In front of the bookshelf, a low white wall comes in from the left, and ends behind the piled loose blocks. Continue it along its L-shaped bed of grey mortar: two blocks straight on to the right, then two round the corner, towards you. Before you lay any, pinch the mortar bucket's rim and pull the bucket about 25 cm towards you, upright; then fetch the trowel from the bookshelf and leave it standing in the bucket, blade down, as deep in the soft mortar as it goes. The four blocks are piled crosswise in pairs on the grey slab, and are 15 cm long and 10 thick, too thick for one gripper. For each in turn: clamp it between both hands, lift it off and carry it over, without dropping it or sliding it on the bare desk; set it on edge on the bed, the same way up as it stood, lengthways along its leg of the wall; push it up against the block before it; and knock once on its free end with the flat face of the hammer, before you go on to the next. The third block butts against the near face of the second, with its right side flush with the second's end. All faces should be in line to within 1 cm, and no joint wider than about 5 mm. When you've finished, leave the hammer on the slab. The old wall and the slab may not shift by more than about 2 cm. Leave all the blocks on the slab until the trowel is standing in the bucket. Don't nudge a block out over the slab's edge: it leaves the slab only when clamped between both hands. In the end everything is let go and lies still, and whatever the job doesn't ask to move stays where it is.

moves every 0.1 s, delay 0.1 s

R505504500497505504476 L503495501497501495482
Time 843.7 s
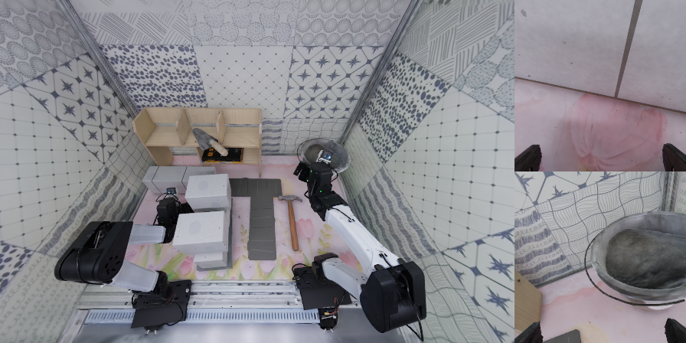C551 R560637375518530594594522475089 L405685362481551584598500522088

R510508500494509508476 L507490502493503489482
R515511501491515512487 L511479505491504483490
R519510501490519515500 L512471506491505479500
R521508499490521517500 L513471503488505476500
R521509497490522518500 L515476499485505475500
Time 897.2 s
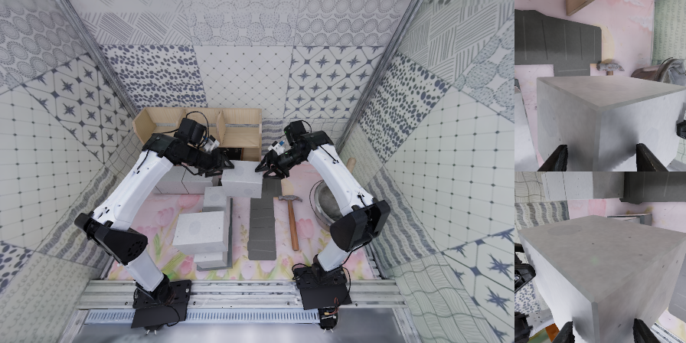C551 R506622352423564504564577499041 L477626361561575526578438498049

R498509504501490517505 L557481515517507483500
R496516504499490516500 L552477512520505482500
R495520503499490515500 L550481512521505482500
R494519502500491516500 L549480513522504483500
R492513499500491518500 L552478512522506482500
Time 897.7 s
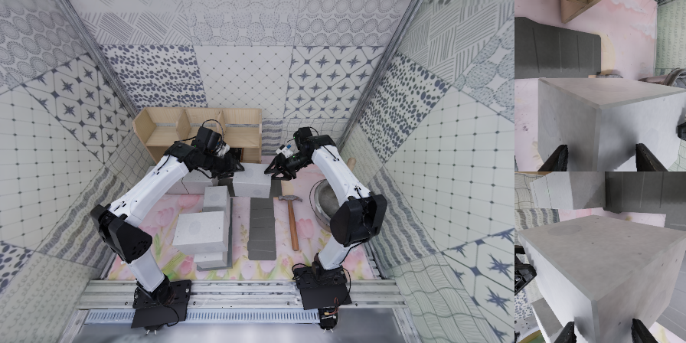C551 R514633357423564504564577498039 L485637367559575530579438498048

R489508497500491519500 L555477511521507481500
R489508498499491519500 L555478512521507481500
R489511498498492519500 L556481513521506481500
R489512499497493518500 L556482514521506482507
R488512500496494518500 L555483516521507482500
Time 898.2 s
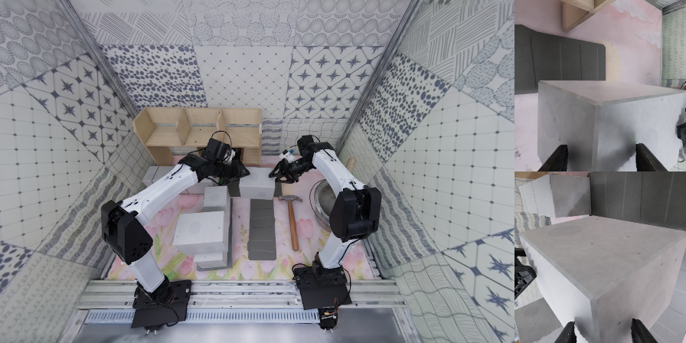C551 R519645362423563505564577500039 L489648370558573537579438498048

R484506504497494518500 L551479520522507482500
R480500507498494518500 L547476523522507481500
R478497509499494518500 L544473523523506482500
R476495510499494518500 L542471524523507482500
R475493512500494517506 L541469524523507482500
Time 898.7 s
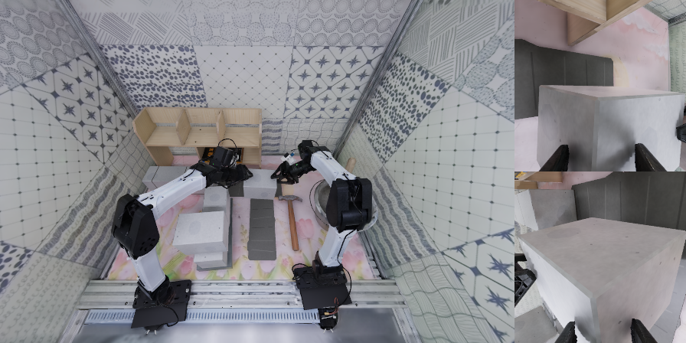C551 R522655369423564505564577498038 L492658377556570544579439497047

R476493512500495517500 L541469524523507482500
R476493510500495516500 L542470521523508483500
R476494507499495516500 L543471517522508484500
R476492503498494516500 L542470513520509484507
R475491500497494515500 L542469509520509484500
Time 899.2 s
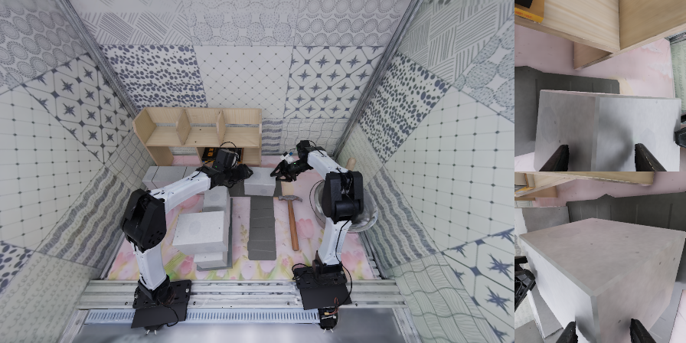C551 R522662377423563508563577499037 L491664386554566552578438497047

R475489497497494515500 L543469505519510485500
R475489495497494515500 L543469503518510485500
R477490494497494514500 L542472501516510486500
R478492493496495513500 L540475500515509487500
R479493492496495512500 L537479498514508489500
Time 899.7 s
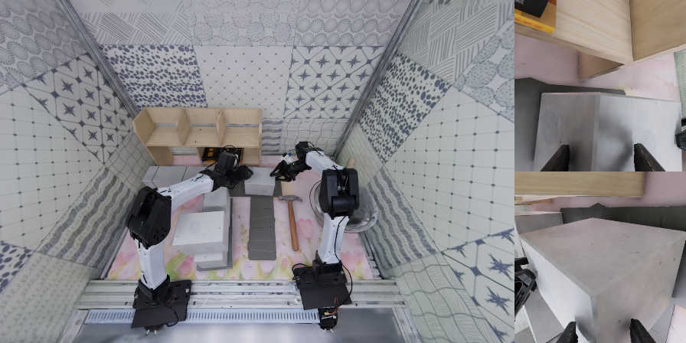C551 R522667380423563508563577498037 L491669390553563556578438496046

R481495492496495511500 L535482497512508490500
R482497491495496509514 L533485496510507492514
R483498490495496508500 L532487495509507493500
R485501487493496507496 L528491493507506494495
R489506485491497505490 L525496492505506495490
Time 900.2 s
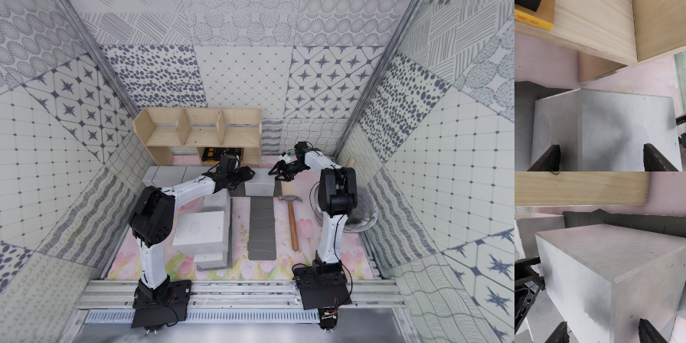C551 R521668382422562509562578500048 L492671391553562558578438495057

R489507484491497504494 L525498492504506496494
R487506483491497504500 L526499491504507495500
R488508483491497503500 L526501490503506496500
R489509483490497503500 L524503490502506497500
R489511482490497502500 L523506490502506497500
R489511482490497502500 L523506490502506497500
R489512482490497502500 L523507490502506497500
R489512482490497502500 L523507490501506497500
R489512482490497502500 L523507490501506497500
R489512482490497502500 L523507490502506497500
R489512482490497502500 L523507490502506497500
R489512482490497502500 L523507490502506497500
R489512482490497502500 L523507490502506497500
R489512482490497502500 L523507490502506497500
R489512482490497502500 L523507490501506497500
R495511483489498500513 L514501494502503499507
R501511483489500497513 L504496498502499501507
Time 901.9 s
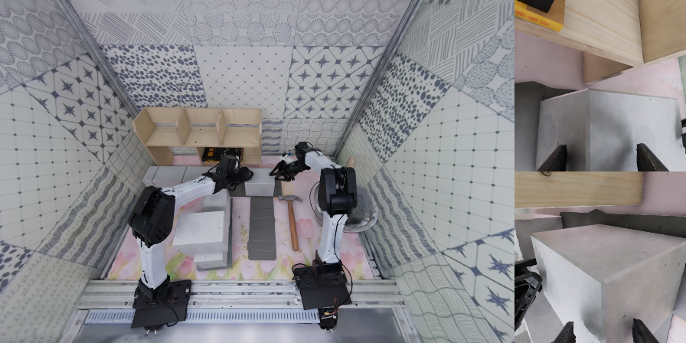C551 R521668382422562508562578499043 L491672391551562559579439496051

R508512484488501494508 L494491502502496503500
R516514484487503491500 L484488506502493505500
R520500487490502493500 L482475498501495504500
R524488490492502495500 L481464490501497502500
R526484490494501496500 L480462488501497501500
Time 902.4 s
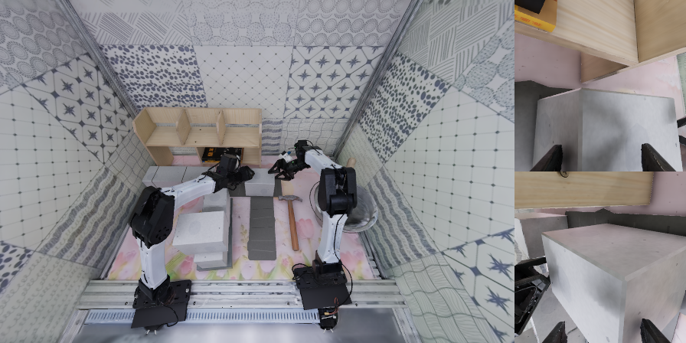C551 R521664383422562508562579500053 L492669390552563558579439496057

R526485489494501497500 L480466490502496502500
R524498485491502496500 L480484495500495504500
R521506482490502495500 L480501499498494506500
R518512481489502494500 L479508502498493506500
R517512483490502494500 L478508504499492506500
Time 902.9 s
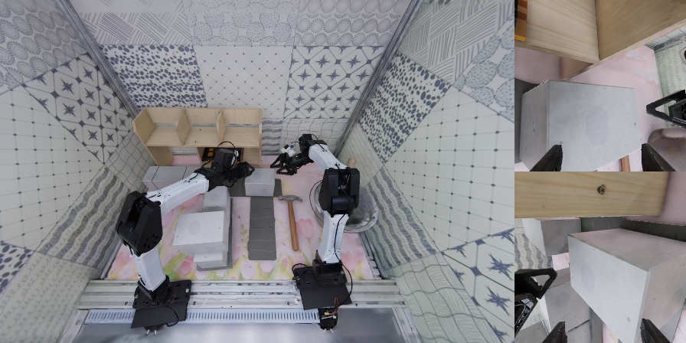C551 R523657385420559510559580504053 L493658386557559557576435492057

R517512483490502493500 L478507505499492506500
R518512484490502493500 L478507505500492506500
R519514485494499492500 L475500498500494508514
R517515487499496492500 L474493490500497510514
R515516489506491491500 L471487483502499510508
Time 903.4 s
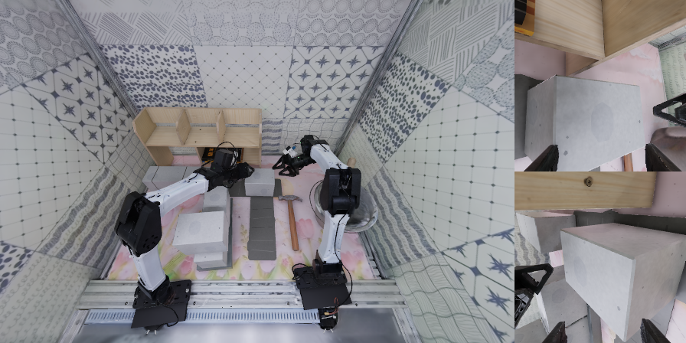C551 R526658383421561508561579502053 L491658385555561556577437493066

R514517490511487490500 L469486480503501509500
R514517491514484490500 L467491477503501509500
R514516492516482490500 L467496476502501510500
R514515493517482491500 L468497474502502510500
R514516493516482492500 L467495472503502510500
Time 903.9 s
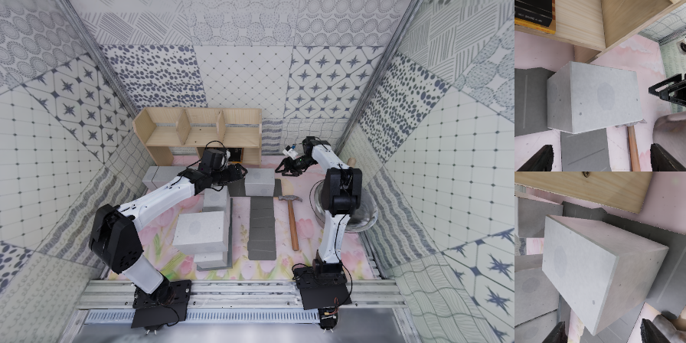C551 R530662382425566508565571527053 L482650376553562557580442489070

R514516493516482492500 L466494471503502509500
R513516495517482492500 L466493470503502509500
R511516496518482492500 L467494471503502509500
R510516496518482492500 L468495470502503509500
R509515497519482491500 L468497470502503509500
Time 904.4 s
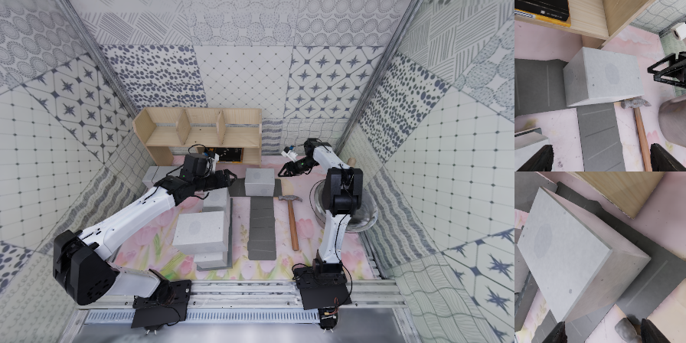C551 R534667381428569508561556556053 L472642364552562559583448482070

R508514497519482491500 L469497469501503509500
R507514497519482492500 L470498468501504509500
R507514497519482492500 L470498467501504509500
R506515498519482492500 L470499466501504509500
R506515499520481491500 L470498466500504509500
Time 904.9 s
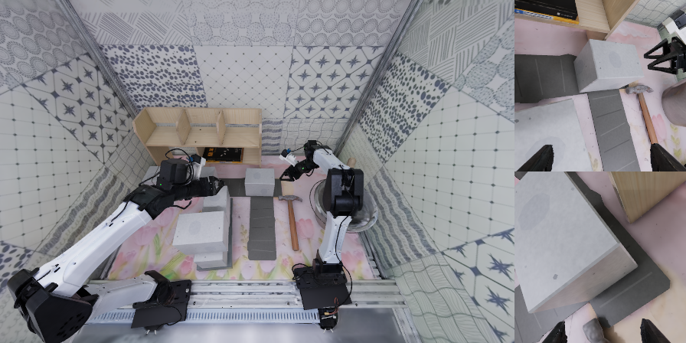C551 R537672381431572511549535580053 L461635352551562560585453476070

R503515500520482491500 L471498466500504508500
R500515499520482492500 L472499467499503508500
R496515499520482492500 L473501465499503507500
R493515499521481492500 L474502464499503506500
R490515499521481491500 L475499463499503505500
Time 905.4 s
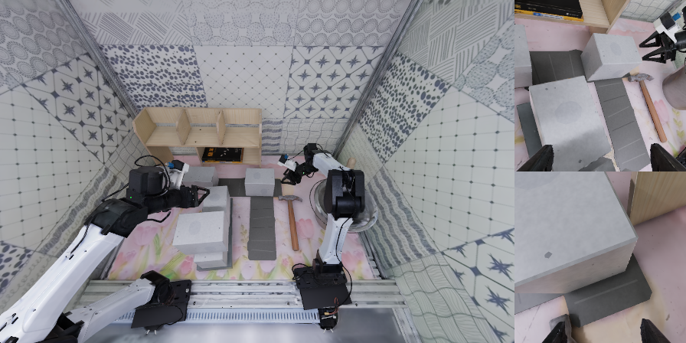C551 R538677382434574516532508595053 L451627339550560562586458470070

R489515499520482492500 L476497463500503504500
R490515499520483492500 L479497463499504504500
R491515500519484492500 L480495463500505503500
R492517498516487493500 L484496461500507503500
R491517498512489494500 L486496460500509502500
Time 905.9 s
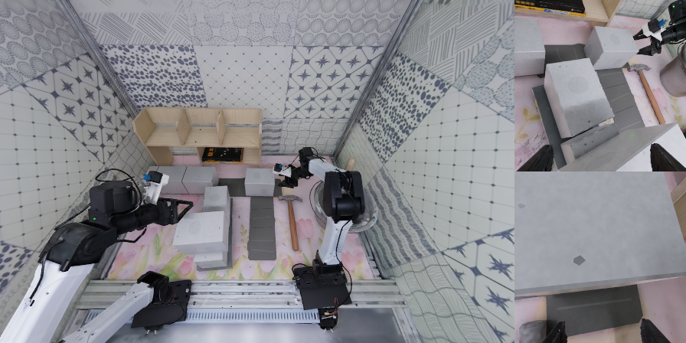C551 R535682383436574520510481598053 L442622325551558563586461467070

R492519496506493495500 L493497456500513502500
R493519495502497496500 L497497454500517501500
R495519494499499497500 L491497471500507502500
R496519492496500497500 L481494487501497501500
R494516493496501498500 L485494496501495501500
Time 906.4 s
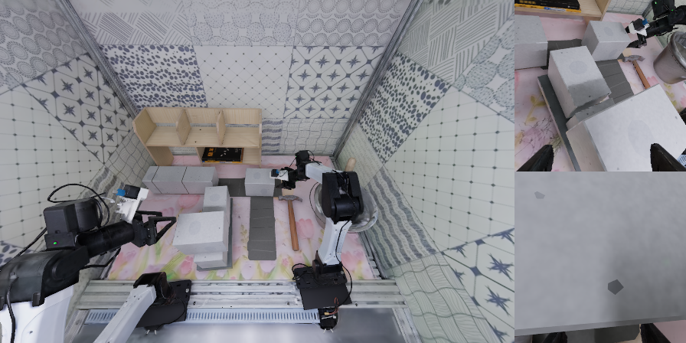C551 R532686383436573523501471596053 L435617312553556564585463462070

R491515492495501498500 L489496500501496501500
R485512489494499501500
R481507487494497505500 L499503502
R478504487494496507500 L499503503
R472502485494494509500 L499502503
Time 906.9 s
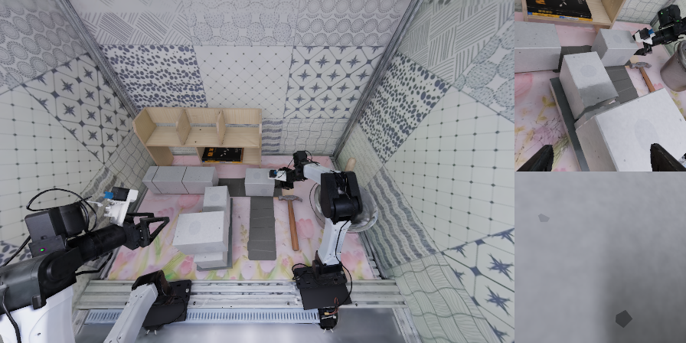C551 R530686383436573523499469595053 L431615311549555568587465466070

R470500487496494509500 L499502503
R467498489497493509500 L499502503
R468499492498494508500 L499502503
R471500494498495506500 L499502502
R469500496498495506500
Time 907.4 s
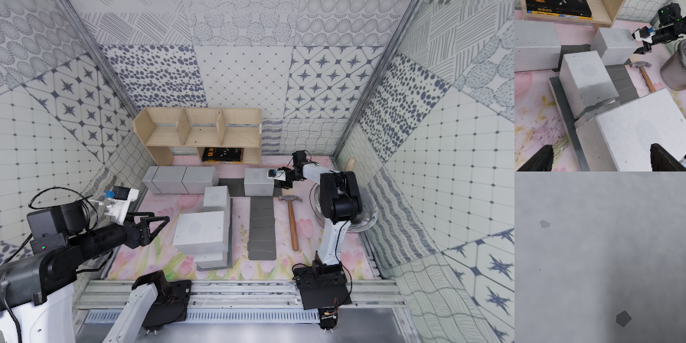C551 R529685384435572524499468595053 L431616311549555567587464466070

R467500497498495506500
R463499499498495506500
R460499500498496506500
R459500499497496506500
R459500498496496506500
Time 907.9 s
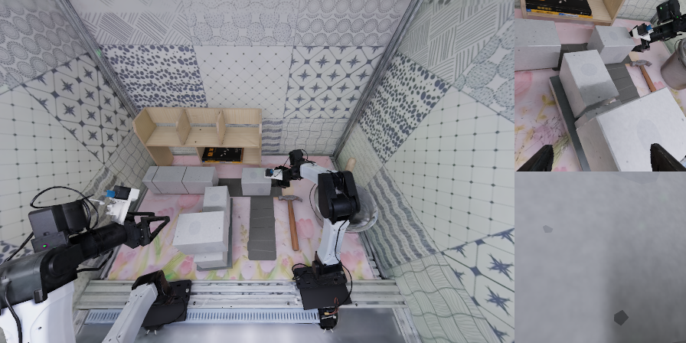C551 R524684385435572524498467594053 L431616311549556567587464466070

R460501495495495506500
R461503492494495506500
R462505489493495506500
R463506488493495506500
R466507488493495506500
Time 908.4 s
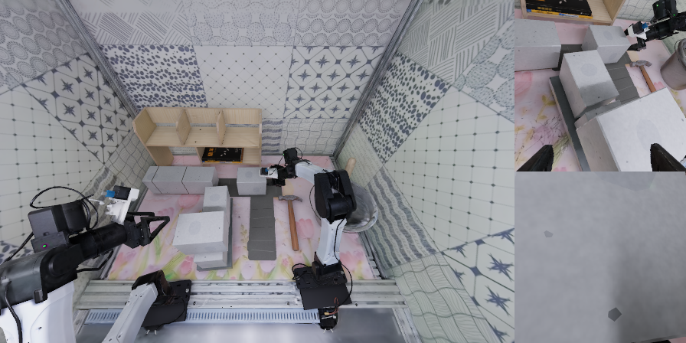C551 R519683386434572524497467594053 L431616311549556567587464466070

R466507488493495506500
R466507487493495506500
R468507488493495506500
R469508488493496505500
R471509488493496504500
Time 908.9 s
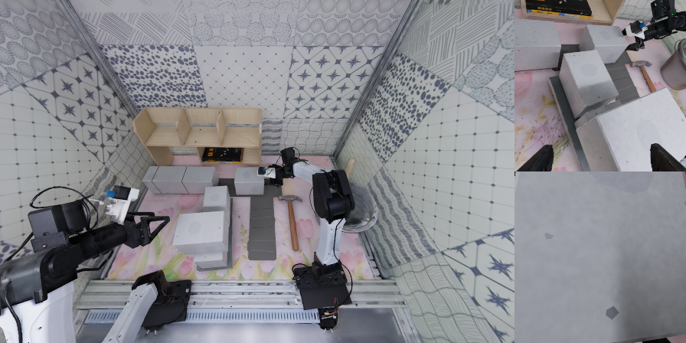C551 R516683386434571523498467595053 L431616311549556567587464466070

R475510489493497504500
R479511490493497503500
R482512491493498503500
R482512491493498503500
R482512491493498503500
R482512491493498503500
R482512491493498503500
R482512491493498503500
R482512491493498503500
R482512491493498503500
R482512491493498503500
R482512491493498503500
R482511491493498503500
R477510488491496504500
R472508485489494505500
R468504485489493506500
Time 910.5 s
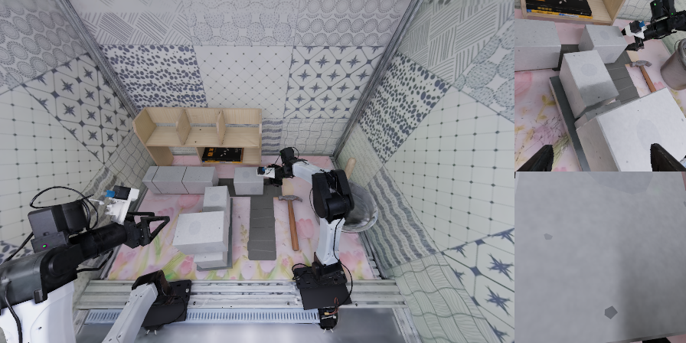C551 R515683386434572522498469595053 L431616311549556567587464466070

R465500484490493507500
R464501485491494506500
R463502487492495505500
R462503489493496505500
R461504490494497504500
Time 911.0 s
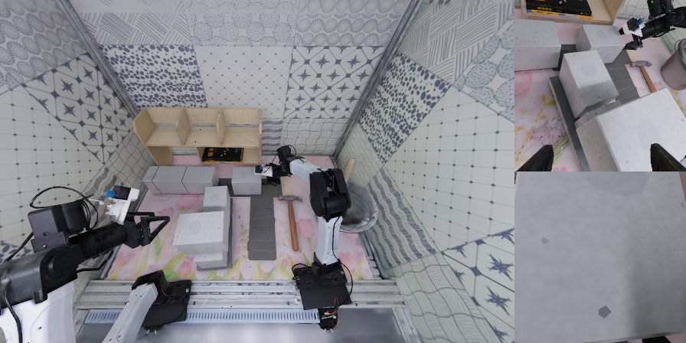C551 R512682386434573519497472596053 L431616311549556567587464466070

R460504490494497504500
R459505490495497505500
R459505489495497505500
R459505489495497505500
R458505489496497505500
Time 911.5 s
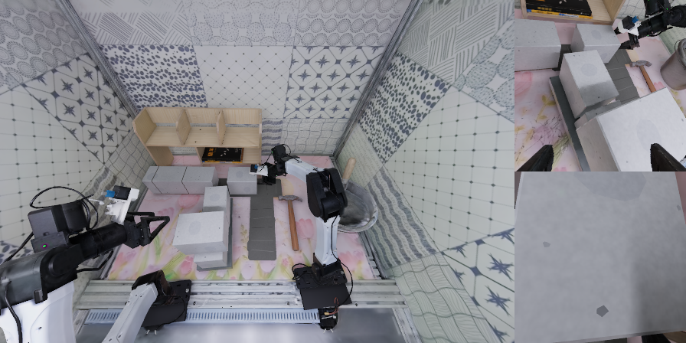C551 R507681386434573519498473596053 L431616311549556567587464466070

R456506489496497505500
R456506489496496505500
R456506489496496505500
R456506489496496505500
R456507488496496505500
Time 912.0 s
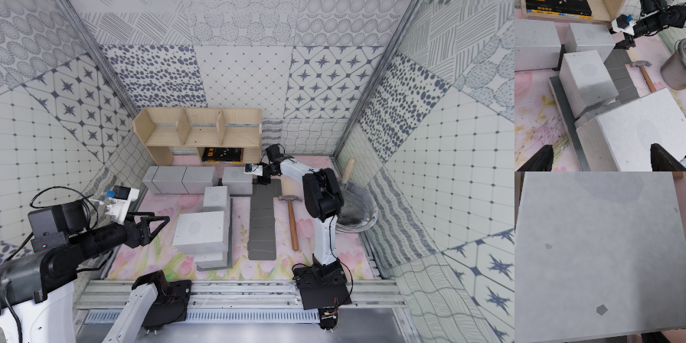C551 R500680386435573520499473596053 L431616311549556567587464466070

R456506489497496505500
R456506490497496505500
R456506490497496505500
R456506490498495505500
R457506490498495505500
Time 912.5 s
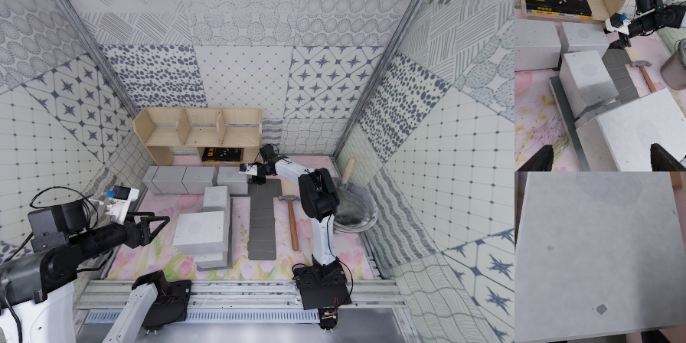C551 R494680386435573520499473596053 L431616311549556567587464466070

R459506490497495505500
R459506489497495505500
R460506489497495505500
R461505487497494506500
R460503485497493507500
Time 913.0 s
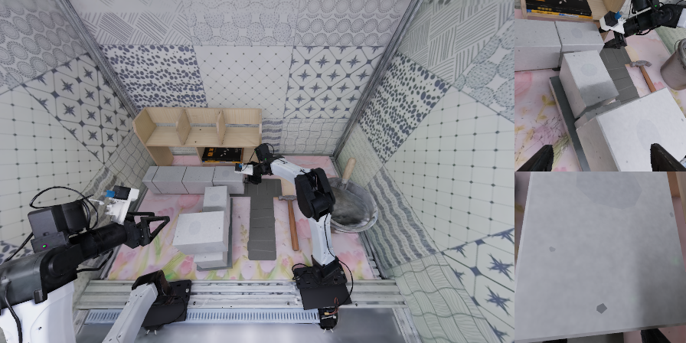C551 R489679386434573521499472596053 L431616311549556567587464466070

R461499483498492509500
R459495482499490511500
R458491482500489512500
R456487482501488512500
R455485481502488513500
R455482481503487514500
R455482481503487514500
R455482481503487514500
R455482481502487514500
R455482481502487514500
R455482481502487514500
R455482481502487514500
R455482481502487514500
R455482481502487514500
R466489485501491510500
R478496488500494506500
R488503492499497502500
R499510496497500498500
R506497494498500499500
R513484492499500500500
R513485492
R510489492
R506500493497500499500
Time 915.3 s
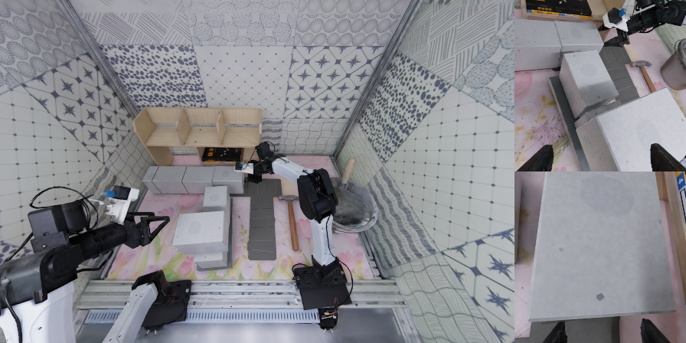C551 R490674386434571522499469595053 L431616311549556567587464466070

R504510492495500498500
R504512492495500498500
R503511493495500498500
R503510494495500499500
R502507496497501499500
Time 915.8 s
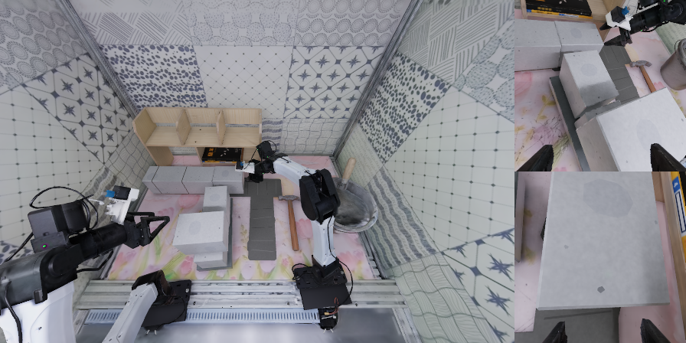C551 R491674385434572521498470596053 L431616311549556567587464466070

R509507497497509497507
R517507498497516495507
R523503498497523493500
R524493501499527493500
R526491499499529492500
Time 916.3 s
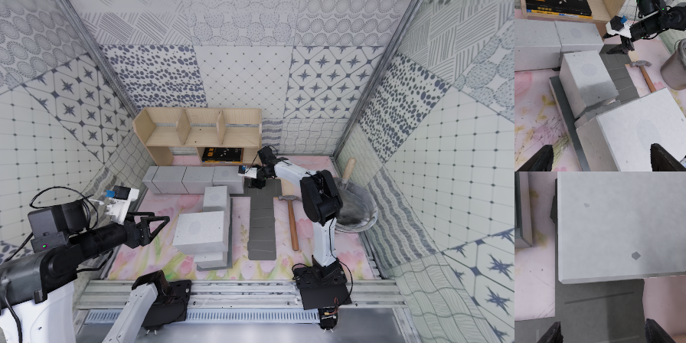C551 R497680380441578521508479598059 L431616311549556567587464466070

R528495495497529491500
R529499491495529491500
R531501488494529491500
R533501486493530491500
R534500486494530490500
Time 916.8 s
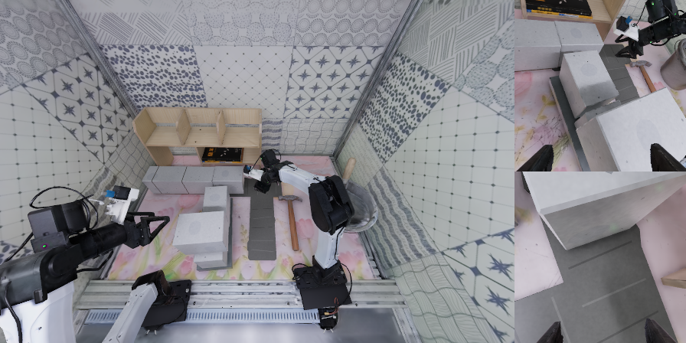C551 R507680374458586531536485592059 L431616311549556567587464466070

R533499486494530490500
R534500485494530490500
R534501484494530490500
R535501483495530490500
R535500484495530490500
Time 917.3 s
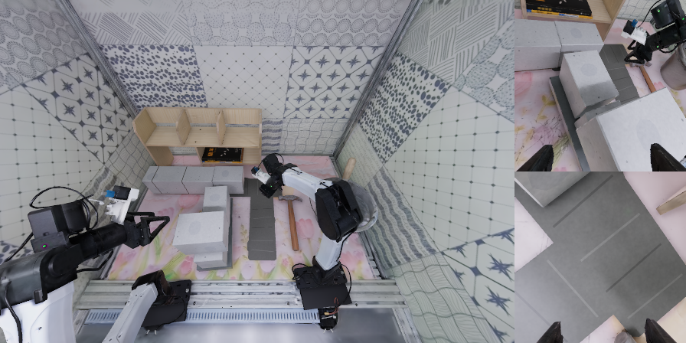C551 R517681367478592531563489577059 L431616311549556567587464466070

R535500484495530490500
R535499485495530489500
R537500486495530489500
R538500485495530489500
R538501485495530489500
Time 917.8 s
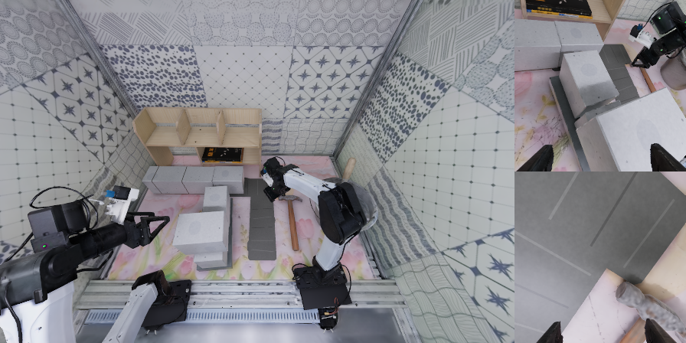C551 R527682360497597525583489555059 L431616311549556567587464466070

R538502486494530488500
R537504486494530487500
R536503486494529487500
R535502488494529487500
R533502490495527488500
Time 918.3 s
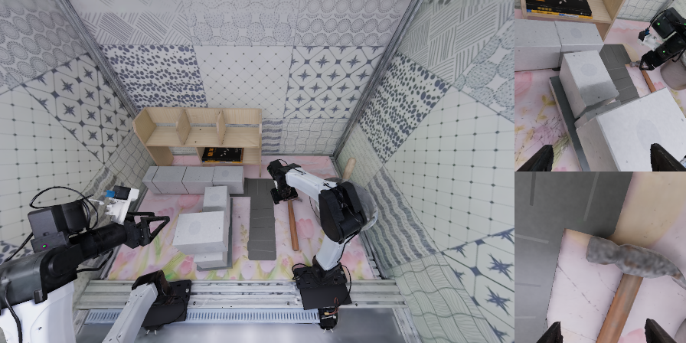C551 R537684354513598513595484527059 L431616311549556567587464466070

R532501493496525489500
R526506494497518490500
R522510495497513491500
R507513500499507498500
R497515503501504505500
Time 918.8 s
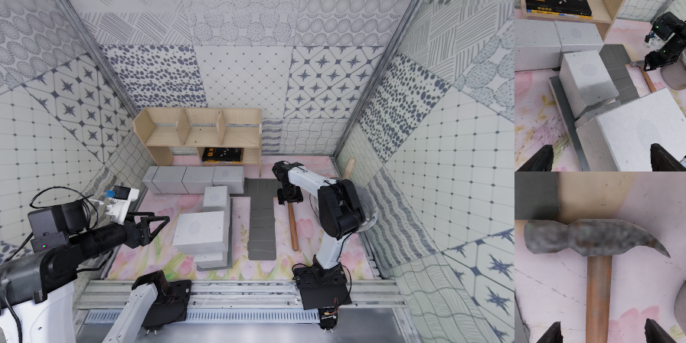C551 R544685351521598503598479505059 L431616311549556567587464466070

R492517506503501511500
R491518509504500515500
R495517508504499514500
R498514508504499512500
R499510507504498510500
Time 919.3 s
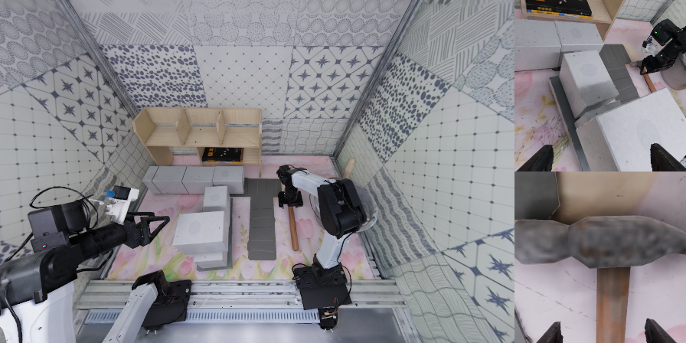C551 R543693350507600501600493501059 L431616311549556567587464466070

R499507507503498507500
R500504506503498505500
R502502504503499502500
R505502501501500500500
R507502499
